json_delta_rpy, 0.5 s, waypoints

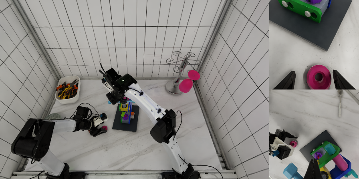R 374 54 227, 33 30 -89, 69 -72 2, 0. L 296 144 23, 25 -63 -74, -93 -37 0, 65. Camera -126 -65 893, 65 0 -76, 0 -100 -1

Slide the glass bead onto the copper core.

{"right": {"position": {"x": -71.3, "y": -33.8, "z": -5.0}, "rotation": {"roll": -8.2, "pitch": 9.8, "yaw": 2.4}}, "left": {"position": {"x": -5.7, "y": -1.1, "z": -6.4}, "rotation": {"roll": 0.7, "pitch": 0.2, "yaw": -0.1}}}
